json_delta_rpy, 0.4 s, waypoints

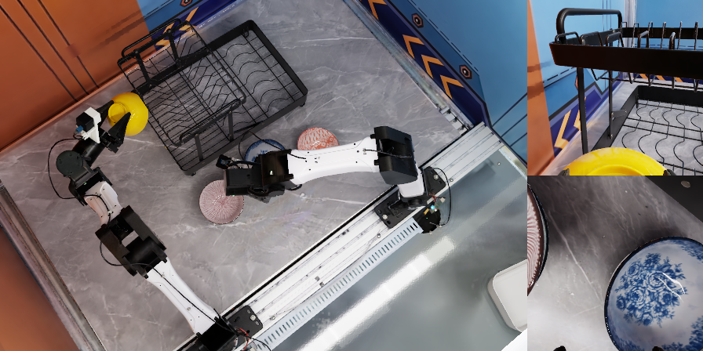R 263 1 118, 36 -7 -93, 48 -84 25, 42. L 592 189 183, 32 -95 7, -95 -32 0, 50. Camera -53 215 1426, 23 -17 -96, -60 -80 0

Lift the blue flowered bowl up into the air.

{"right": {"position": {"x": 11.8, "y": 4.6, "z": -40.0}, "rotation": {"roll": 0.2, "pitch": -0.6, "yaw": -0.1}}, "left": {"position": {"x": 6.2, "y": -45.6, "z": 1.8}, "rotation": {"roll": -4.3, "pitch": -0.3, "yaw": -4.3}, "grip": 0.29}}
